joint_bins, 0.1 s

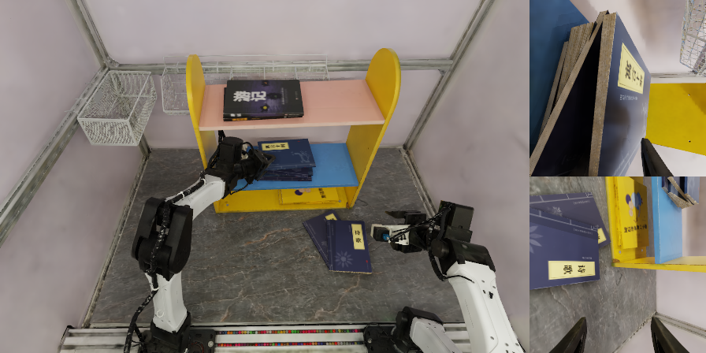R joints -15 50 40 -38 -30 -99, 264 -289 180, 70 34 -63, 68 -6 73, 58. L joints -19 109 79 4 27 -66, 493 48 195, 59 -70 -40, 11 -42 90, 37. Camera -134 71 872, 64 -1 -77, -2 -100 0

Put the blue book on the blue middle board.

127 128 126 129 126 131 159 127 130 138 117 127 135 105
